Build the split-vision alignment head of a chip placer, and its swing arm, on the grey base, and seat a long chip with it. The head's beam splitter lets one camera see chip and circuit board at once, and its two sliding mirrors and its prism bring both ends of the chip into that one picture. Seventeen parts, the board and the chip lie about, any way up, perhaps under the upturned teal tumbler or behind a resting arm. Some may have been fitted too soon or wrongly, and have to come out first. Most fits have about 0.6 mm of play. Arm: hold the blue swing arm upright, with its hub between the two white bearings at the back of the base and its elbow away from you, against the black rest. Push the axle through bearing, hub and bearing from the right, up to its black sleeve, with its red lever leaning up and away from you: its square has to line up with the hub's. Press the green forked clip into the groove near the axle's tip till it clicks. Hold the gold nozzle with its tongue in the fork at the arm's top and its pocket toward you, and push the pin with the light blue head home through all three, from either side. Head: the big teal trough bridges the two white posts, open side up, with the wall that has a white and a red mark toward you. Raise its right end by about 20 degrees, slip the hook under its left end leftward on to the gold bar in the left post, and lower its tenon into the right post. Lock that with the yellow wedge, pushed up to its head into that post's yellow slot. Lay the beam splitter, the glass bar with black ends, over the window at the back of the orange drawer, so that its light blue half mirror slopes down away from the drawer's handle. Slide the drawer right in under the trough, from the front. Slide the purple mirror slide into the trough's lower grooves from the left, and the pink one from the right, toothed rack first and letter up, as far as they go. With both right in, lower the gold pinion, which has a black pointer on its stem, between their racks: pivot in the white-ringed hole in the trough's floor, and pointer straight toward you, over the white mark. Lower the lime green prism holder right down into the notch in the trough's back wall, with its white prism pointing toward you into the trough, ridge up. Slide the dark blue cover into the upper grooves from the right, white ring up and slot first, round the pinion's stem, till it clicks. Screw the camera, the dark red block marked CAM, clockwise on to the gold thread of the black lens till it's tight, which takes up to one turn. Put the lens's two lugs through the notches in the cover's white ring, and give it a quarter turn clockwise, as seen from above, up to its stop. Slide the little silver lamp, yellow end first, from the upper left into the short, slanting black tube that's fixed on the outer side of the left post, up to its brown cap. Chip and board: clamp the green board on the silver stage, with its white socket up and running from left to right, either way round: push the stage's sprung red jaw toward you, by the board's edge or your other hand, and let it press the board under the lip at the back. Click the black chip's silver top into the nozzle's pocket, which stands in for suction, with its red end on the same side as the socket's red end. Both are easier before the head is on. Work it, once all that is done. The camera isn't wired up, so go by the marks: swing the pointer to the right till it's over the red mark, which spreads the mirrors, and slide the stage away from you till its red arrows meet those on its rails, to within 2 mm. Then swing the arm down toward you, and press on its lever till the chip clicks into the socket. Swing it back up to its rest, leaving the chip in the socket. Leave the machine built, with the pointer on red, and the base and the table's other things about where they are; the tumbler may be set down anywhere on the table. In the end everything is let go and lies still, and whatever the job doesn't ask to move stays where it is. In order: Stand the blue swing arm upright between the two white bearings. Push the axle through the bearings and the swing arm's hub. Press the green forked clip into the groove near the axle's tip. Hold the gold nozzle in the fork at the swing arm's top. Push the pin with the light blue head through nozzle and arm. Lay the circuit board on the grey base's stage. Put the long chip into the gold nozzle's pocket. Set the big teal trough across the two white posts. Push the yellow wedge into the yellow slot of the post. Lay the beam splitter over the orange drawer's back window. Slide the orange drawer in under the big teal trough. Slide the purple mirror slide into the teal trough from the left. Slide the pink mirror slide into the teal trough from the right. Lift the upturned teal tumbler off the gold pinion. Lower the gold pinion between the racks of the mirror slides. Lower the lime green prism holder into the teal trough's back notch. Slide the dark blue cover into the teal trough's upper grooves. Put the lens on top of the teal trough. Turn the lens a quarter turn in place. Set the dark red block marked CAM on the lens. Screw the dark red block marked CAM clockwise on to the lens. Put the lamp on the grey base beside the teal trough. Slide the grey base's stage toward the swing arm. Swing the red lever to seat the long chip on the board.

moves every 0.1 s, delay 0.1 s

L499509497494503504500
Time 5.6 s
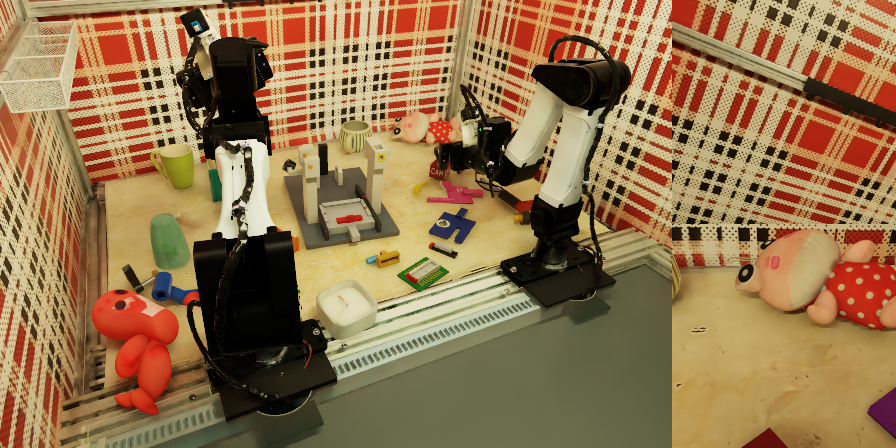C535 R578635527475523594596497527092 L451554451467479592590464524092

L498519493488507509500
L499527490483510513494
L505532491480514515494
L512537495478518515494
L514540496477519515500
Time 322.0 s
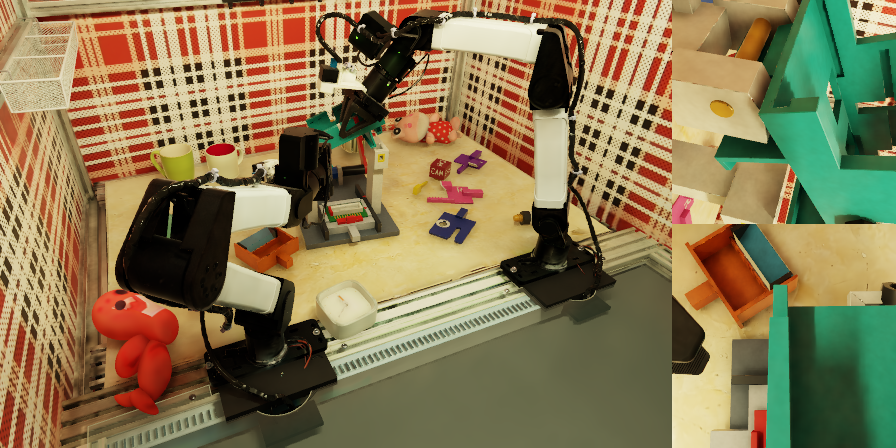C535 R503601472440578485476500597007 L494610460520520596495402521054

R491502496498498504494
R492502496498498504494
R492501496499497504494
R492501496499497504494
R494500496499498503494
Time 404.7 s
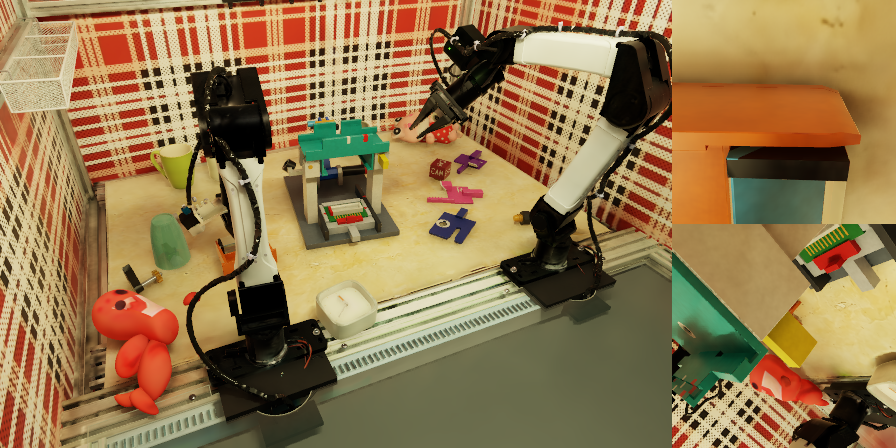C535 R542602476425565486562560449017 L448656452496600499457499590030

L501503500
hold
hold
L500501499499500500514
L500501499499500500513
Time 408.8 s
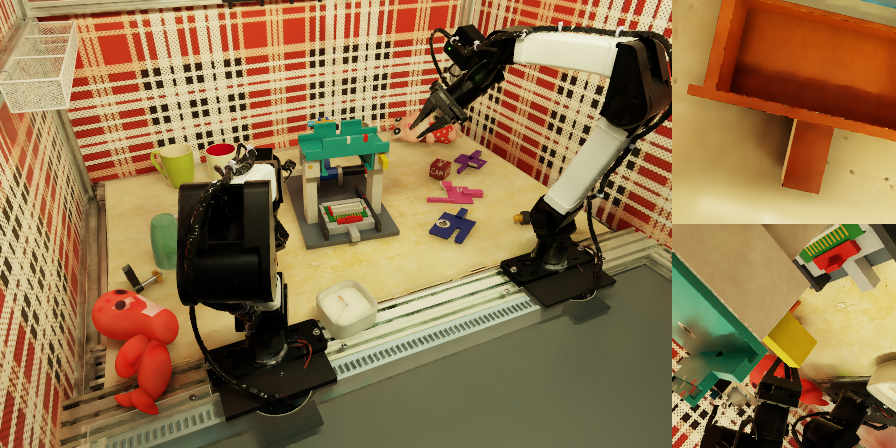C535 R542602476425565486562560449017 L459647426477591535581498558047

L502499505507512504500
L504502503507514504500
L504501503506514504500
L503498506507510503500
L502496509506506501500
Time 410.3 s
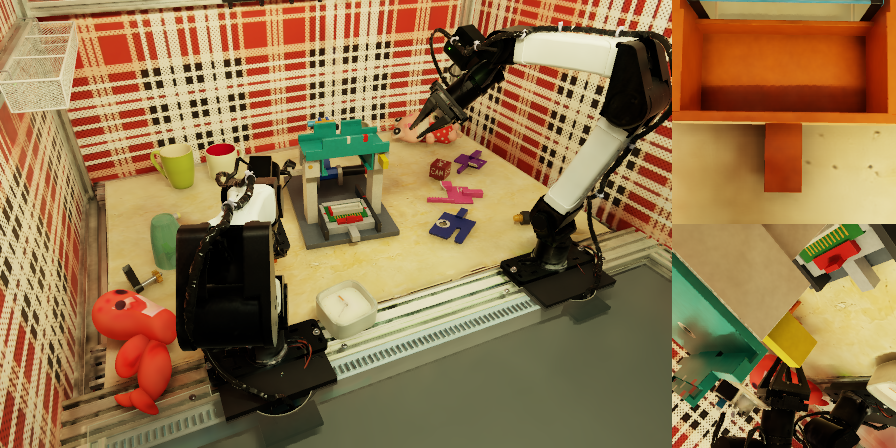C535 R542602476425565486562560449017 L461647426479586546591499542047

hold
hold
L498507502
L497514505
L495520508
L495521512
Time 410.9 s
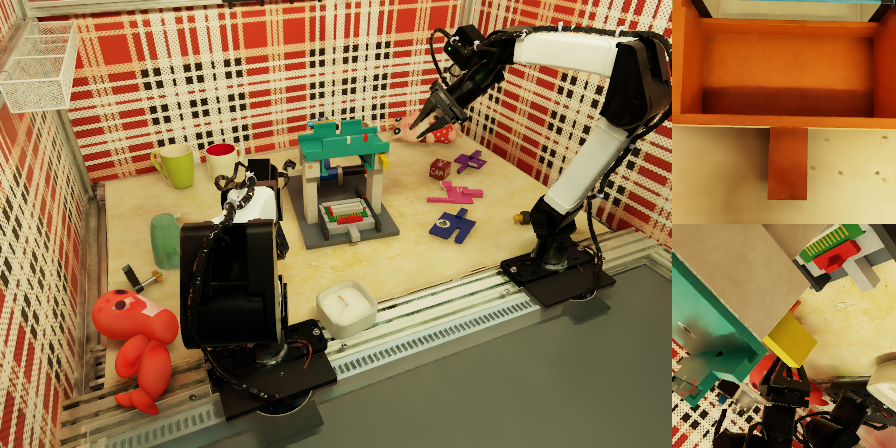C535 R542602476425565486562560449017 L460650426479587545591500542047

L497513512
L497509514
L497507514503501501500
L497509512
L498509509
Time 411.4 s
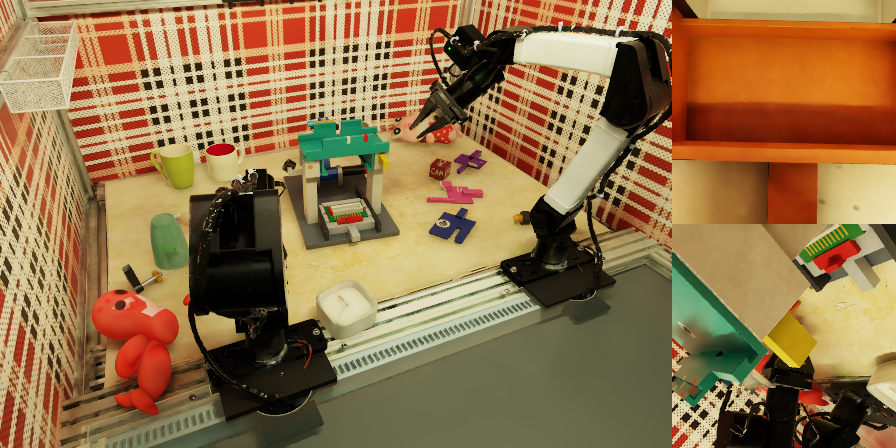C535 R542602476425565486562560449017 L459656429479587545591500542047

L498507508
L497505508
L497506507
L498507507
L499507507
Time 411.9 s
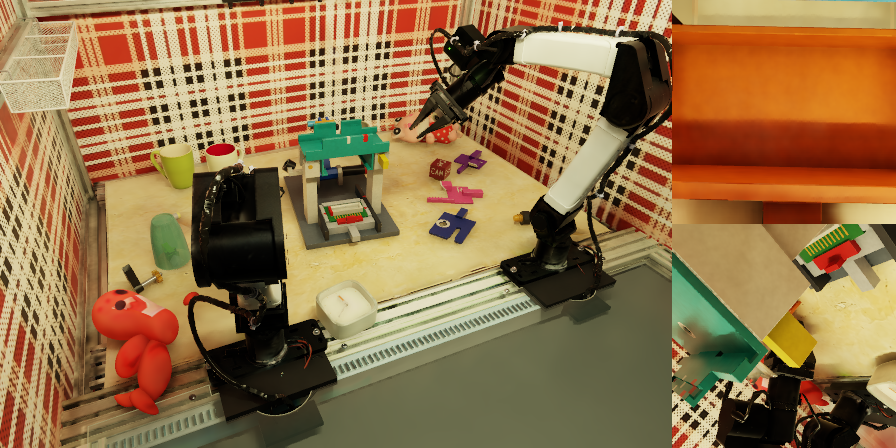C535 R542602476425565486562560449017 L458659431479587544591501542047

L499504505
L499501504
L500500502
hold
hold
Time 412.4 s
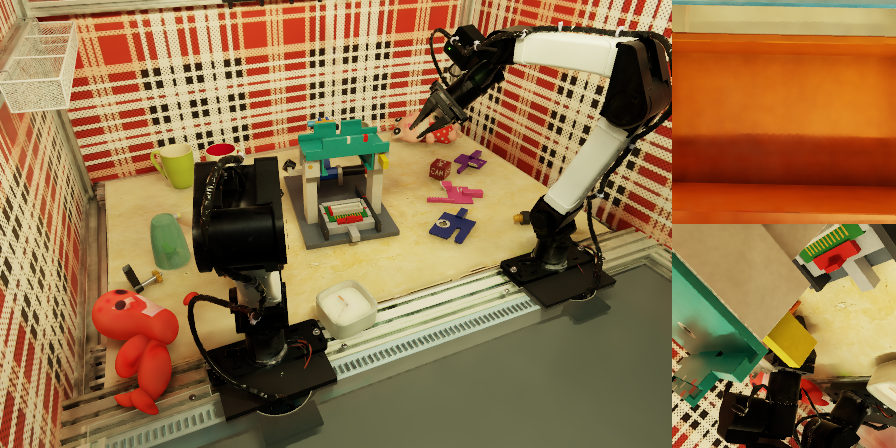C535 R542602476425565486562560449017 L457661432479587544591501542047

hold
L500500500500500500460
L500500500500500500460
L500500500500500500471
L500500500500500500483
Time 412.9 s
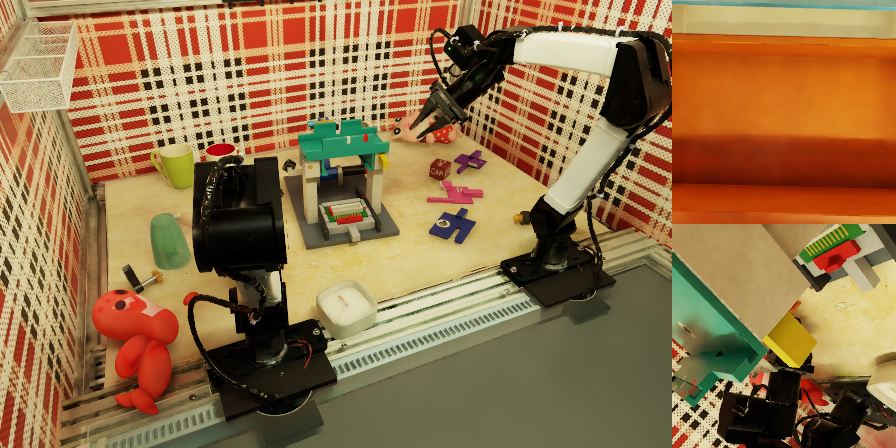C535 R542602476425565486562560449017 L457661432479587544591500542017

L500500500500500500483
L500500500500500500483
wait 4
R494503502496500506500 L503486499
R489506504493500511500 L506471497500501500490
R489506504493500511500 L505471498
R488504505492500512500 L508462500502501500490
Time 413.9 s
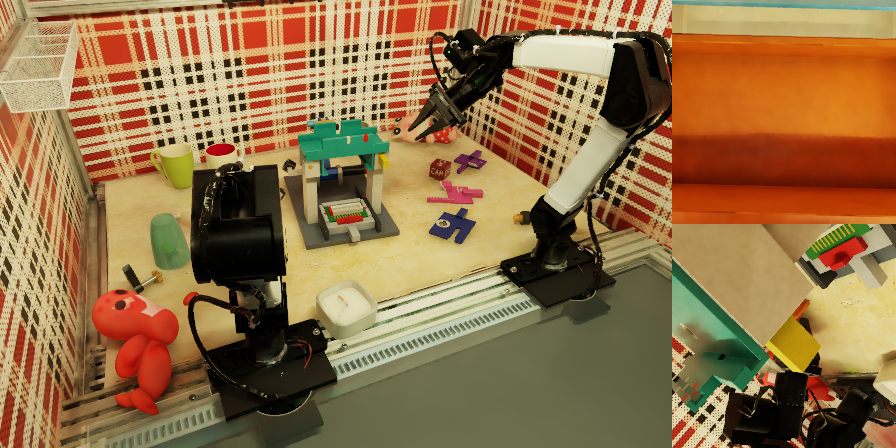C535 R542604476423561485559561447017 L459659430480588543591501541017

R486500506493499513500 L512457500503501501490
R486502506491499514500 L517451497503501501490
R488502504493499511500 L510458499504499501490
R492499502495499508500 L513463501503497502490
R494496501498499506500 L518467502502497502490
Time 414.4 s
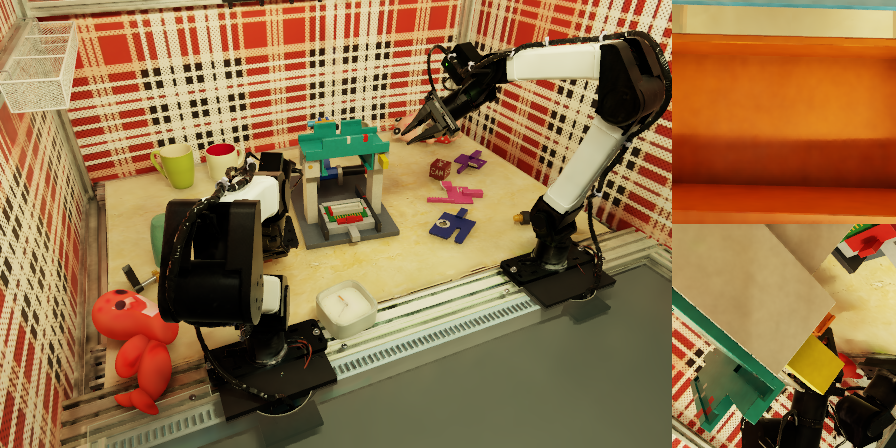C535 R538606478415549480551564442017 L466646428484588544594500534018

R497497501498500504500 L528463505503498502490
R498500500498500502500 L517466509505495501490
L516470513506493502490
L519473515506492502490
L529470518506495503490
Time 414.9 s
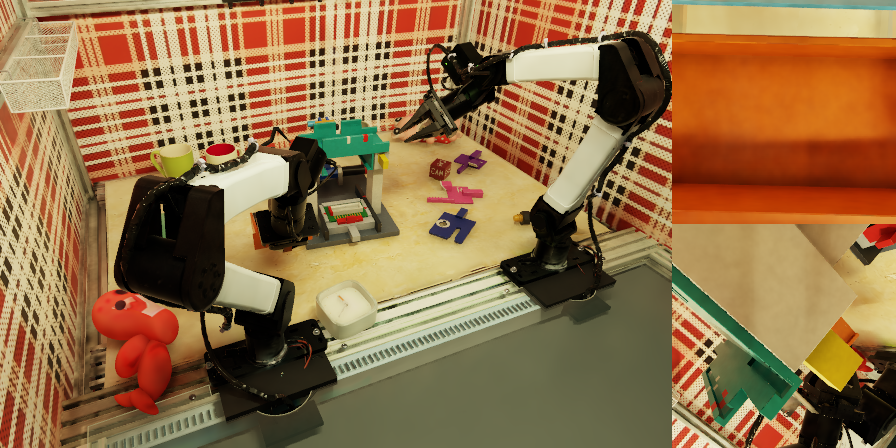C535 R537605478414547480549565442017 L478639427487590542596501528018

L522472519508494501490
L521472521509493501490
L522473520509494501490
L531470524508496502490
L524474522508496501490
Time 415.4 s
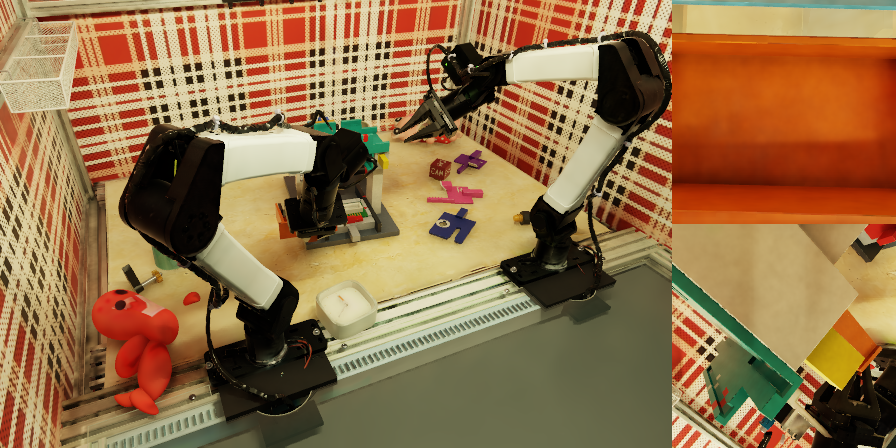C535 R537605478414546479549565441017 L490635431487590541597502526018

L523474521508496501490
L525474520508496502490
L532472523508497502490
L526475520508498501490
L519475518508497502490
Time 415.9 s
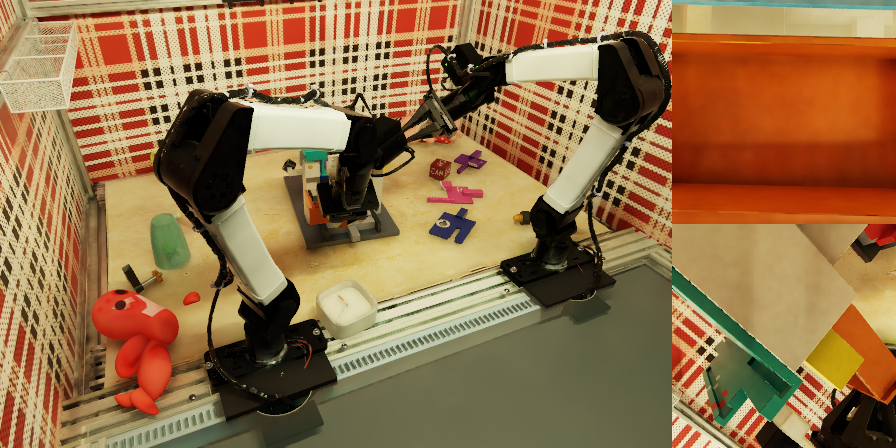C535 R537605478414546479549565441017 L506630436490590542597501522018

L515476516507497502490
L517475517507497503490
L516477515507498503490
L511479513507498503490
L504482511507497503490
